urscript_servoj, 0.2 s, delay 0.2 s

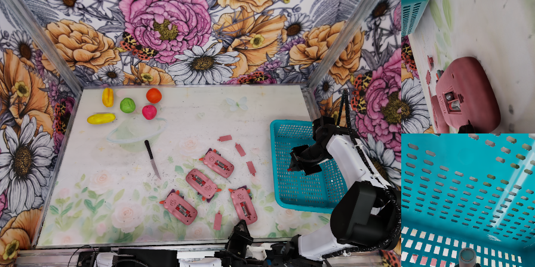R joints -15 99 72 -67 -10 60, 287 -353 85, -3 18 -98, -97 -25 -2, 9. L joints -93 123 69 -3 -54 41, 108 -153 31, 78 -37 -50, -43 25 -87, 0. Camera 31 6 843, 48 -2 -88, -3 -100 1
servoj([-0.2590, 1.7331, 1.2614, -1.1754, -0.1667, 1.0398]) # right
rq_move(230) # right
servoj([-1.6208, 2.1457, 1.1989, -0.0505, -0.9392, 0.7165]) # left
rq_move(255) # left

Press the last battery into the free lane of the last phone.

servoj([-0.1711, 1.6506, 1.4431, -1.4942, -0.1131, 0.7318]) # right
rq_move(255) # right
servoj([-1.6134, 2.1702, 1.1976, -0.0700, -0.8889, 0.7298]) # left
